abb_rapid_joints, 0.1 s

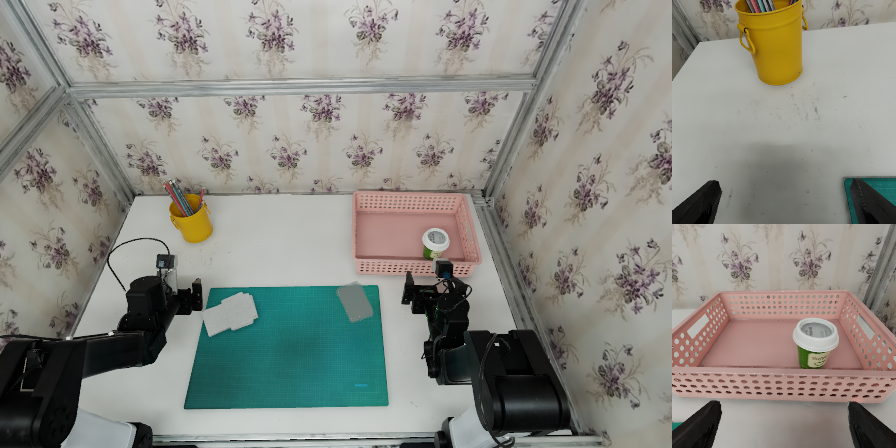R joints -1 90 14 63 1 2, 370 -302 106, 98 -1 -22, -2 -100 -3, 87. L joints -2 87 24 33 -6 4, 379 311 74, 87 8 -49, 3 -99 -12, 87. Camera -115 -77 881, 64 0 -76, -1 -100 0
T_ROB_R: MoveAbsJ [-0.7,89.7,13.6,62.8,1.1,2.2], vmax, fine, tool0;
T_ROB_R: g_MoveTo 87.2;
T_ROB_L: MoveAbsJ [-2.0,86.6,24.2,33.2,-5.8,4.4], vmax, fine, tool0;
T_ROB_L: g_MoveTo 87.2;

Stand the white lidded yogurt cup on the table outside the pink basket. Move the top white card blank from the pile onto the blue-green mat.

T_ROB_R: MoveAbsJ [-1.3,86.8,17.4,52.2,0.5,2.1], vmax, fine, tool0;
T_ROB_L: MoveAbsJ [-1.9,84.7,25.5,27.5,-4.3,6.8], vmax, fine, tool0;
